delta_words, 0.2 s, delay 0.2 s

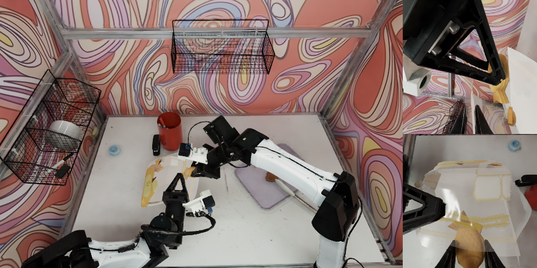R -27 673 400, -64 76 5, 3 -3 100, 34. L -73 655 365, 7 -13 99, 7 99 12, 11. Camera 890, -1 77 64, 100 1 0

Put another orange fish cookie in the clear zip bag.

R left 15 down 27 away 4 tipnear 1 cw 1 tipright 1 close 34 L right 0 tipaway 0 close 11
